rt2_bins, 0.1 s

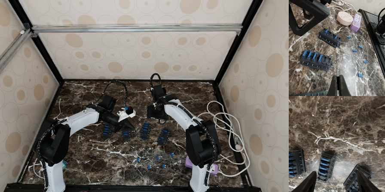R 398 -140 111, 29 17 -94, 0 -98 -17, 69. L 321 -13 114, -19 -83 -53, -95 2 30, 4. Camera -100 -74 929, 62 -1 -79, -2 -100 -1

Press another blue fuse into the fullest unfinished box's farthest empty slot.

0 132 132 121 139 143 122 66 131 122 123 130 117 121 255
